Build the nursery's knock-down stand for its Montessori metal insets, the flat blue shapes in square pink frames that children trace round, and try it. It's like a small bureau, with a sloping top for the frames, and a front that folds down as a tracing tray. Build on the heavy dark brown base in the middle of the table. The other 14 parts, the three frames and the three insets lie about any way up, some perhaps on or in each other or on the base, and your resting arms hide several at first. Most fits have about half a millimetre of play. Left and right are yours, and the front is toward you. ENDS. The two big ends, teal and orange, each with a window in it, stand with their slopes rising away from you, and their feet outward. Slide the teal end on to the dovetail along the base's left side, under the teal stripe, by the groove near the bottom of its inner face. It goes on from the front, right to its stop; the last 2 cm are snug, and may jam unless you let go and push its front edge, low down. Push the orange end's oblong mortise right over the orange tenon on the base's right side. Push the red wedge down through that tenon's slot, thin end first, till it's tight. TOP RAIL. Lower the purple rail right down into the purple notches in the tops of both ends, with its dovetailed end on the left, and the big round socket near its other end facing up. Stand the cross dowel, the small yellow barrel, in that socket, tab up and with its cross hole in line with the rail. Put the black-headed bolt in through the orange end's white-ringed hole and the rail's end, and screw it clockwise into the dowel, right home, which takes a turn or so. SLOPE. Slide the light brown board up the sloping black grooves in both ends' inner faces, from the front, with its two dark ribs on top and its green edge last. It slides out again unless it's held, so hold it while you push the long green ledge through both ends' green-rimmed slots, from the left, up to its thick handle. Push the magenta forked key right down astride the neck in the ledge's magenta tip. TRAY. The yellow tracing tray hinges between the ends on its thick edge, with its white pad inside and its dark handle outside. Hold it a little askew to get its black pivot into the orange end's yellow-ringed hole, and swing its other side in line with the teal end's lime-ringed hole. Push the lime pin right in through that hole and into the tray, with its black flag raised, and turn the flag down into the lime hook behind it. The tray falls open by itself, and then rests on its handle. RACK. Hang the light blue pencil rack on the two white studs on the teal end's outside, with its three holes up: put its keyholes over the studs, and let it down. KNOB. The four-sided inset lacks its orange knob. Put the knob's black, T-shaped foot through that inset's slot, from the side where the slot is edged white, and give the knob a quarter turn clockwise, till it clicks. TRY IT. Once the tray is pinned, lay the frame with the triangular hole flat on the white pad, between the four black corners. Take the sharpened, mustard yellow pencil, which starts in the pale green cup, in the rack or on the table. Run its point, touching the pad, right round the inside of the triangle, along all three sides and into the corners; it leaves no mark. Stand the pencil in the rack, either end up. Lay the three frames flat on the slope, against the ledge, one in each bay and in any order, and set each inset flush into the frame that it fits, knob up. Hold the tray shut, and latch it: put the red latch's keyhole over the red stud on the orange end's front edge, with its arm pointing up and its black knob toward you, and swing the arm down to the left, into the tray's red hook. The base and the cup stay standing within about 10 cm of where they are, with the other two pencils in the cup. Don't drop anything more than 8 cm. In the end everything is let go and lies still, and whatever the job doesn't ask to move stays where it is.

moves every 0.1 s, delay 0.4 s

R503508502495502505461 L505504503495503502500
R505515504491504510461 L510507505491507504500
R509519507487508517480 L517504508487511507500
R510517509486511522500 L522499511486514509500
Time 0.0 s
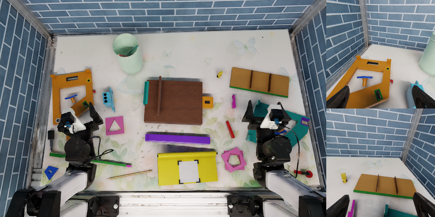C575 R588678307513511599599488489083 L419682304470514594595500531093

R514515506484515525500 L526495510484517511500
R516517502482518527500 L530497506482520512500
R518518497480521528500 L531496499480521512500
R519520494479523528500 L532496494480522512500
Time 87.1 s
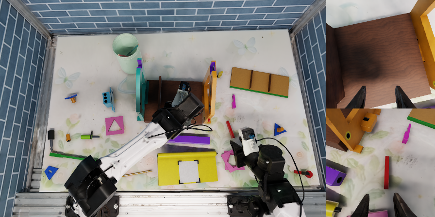C575 R567701274474570567594502533035 L514694306514586548596499473044

R505501502502503499500
R503500502
R501499501
hold
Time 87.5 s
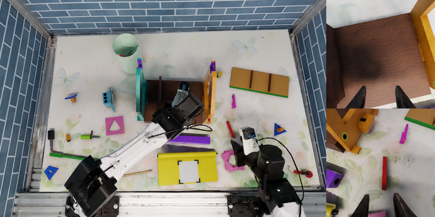C575 R568702275477569568595501531035 L514694306514586548596499473044

hold
hold
hold
hold
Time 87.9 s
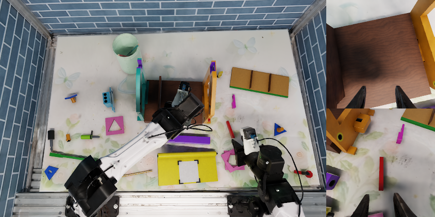C575 R569701276479568570596500529035 L514694306514586548596499473044

R499502501499501500500
R499504503500502500500
R499507504499503500500
R500509504499503500500
R500508505500503500500
R500507505
R498506506
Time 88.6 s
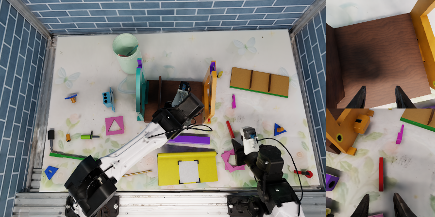C575 R568703276480569569596500528035 L514694306514586548596499473044

R498505508
R498505509
R498505509
R498505508
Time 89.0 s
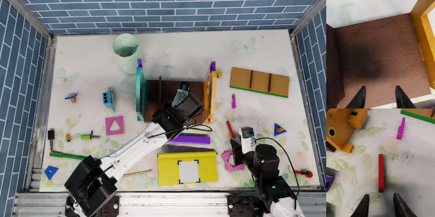C575 R568707276481570569597501526035 L514694306514586548596499473044

R498504508
R498504507502501501500
R498502507
R498501505501500500500
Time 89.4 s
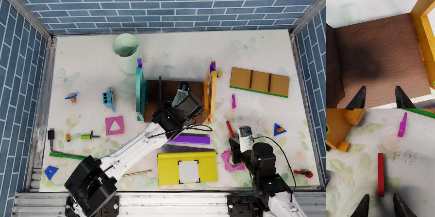C575 R568710277481571568597501526035 L514694306514586548596499473044

R499501503
hold
hold
hold
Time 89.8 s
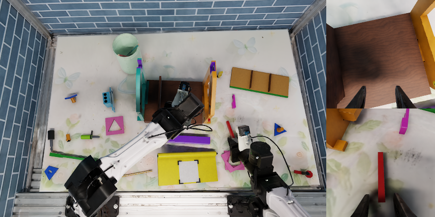C575 R568712279481571568597502525035 L514694306514586548596499473044

hold
hold
hold
hold
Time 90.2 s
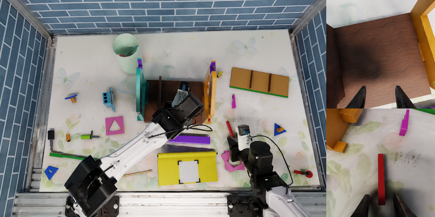C575 R568712279481570569597501525035 L514694306514586548596499473044

hold
R500500500500500500465
R500500500500500500465
R500500500500500500486
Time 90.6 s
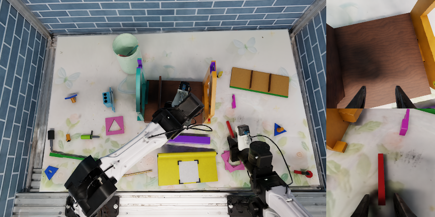C575 R568712279481570568597501525035 L514694306514586548596499473044

R500500500500500500493
R500500500500500500493
R500500500500500500492
hold
